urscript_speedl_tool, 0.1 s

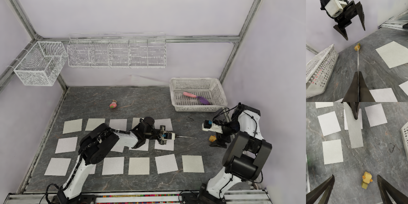R 312 763 386, -47 88 8, 15 -1 99, 91. L 133 801 410, 98 19 1, -9 49 -87, 2. Camera 883, 1 78 63, 100 -1 0

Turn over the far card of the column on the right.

speedl(in_tool([-0.034, -0.077, 0.015, -0.03, -0.22, 0.05]), a=5) # right
rq_move(0) # right
speedl(in_tool([0.017, 0.003, 0.040, 0.00, -0.30, -2.12]), a=5) # left
rq_move(255) # left
